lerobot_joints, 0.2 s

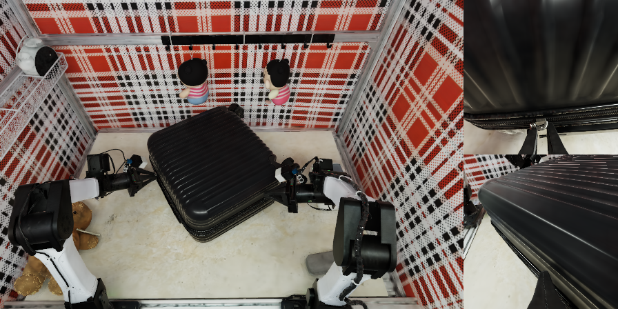R joints -7 95 56 -46 -72 -79, 307 -182 164, 16 94 -30, 97 -20 -10, 0. L joints 9 108 56 2 59 51, 423 221 104, 45 -80 -40, -88 -46 -8, 9. Camera -122 -67 885, 64 0 -77, -1 -100 -1
{"right_j1.pos": -7.5, "right_j2.pos": 95.1, "right_j3.pos": 56.2, "right_j4.pos": -46.2, "right_j5.pos": -72.5, "right_j6.pos": -78.9, "right_grip.pos": 0, "left_j1.pos": 8.5, "left_j2.pos": 108.4, "left_j3.pos": 56.1, "left_j4.pos": 2.3, "left_j5.pos": 59.2, "left_j6.pos": 50.9, "left_grip.pos": 10}

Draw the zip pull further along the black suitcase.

{"right_j1.pos": -7.5, "right_j2.pos": 95.1, "right_j3.pos": 56.2, "right_j4.pos": -46.2, "right_j5.pos": -72.5, "right_j6.pos": -78.9, "right_grip.pos": 0, "left_j1.pos": 10.0, "left_j2.pos": 113.7, "left_j3.pos": 65.7, "left_j4.pos": -8.0, "left_j5.pos": 61.2, "left_j6.pos": 66.3, "left_grip.pos": 8}
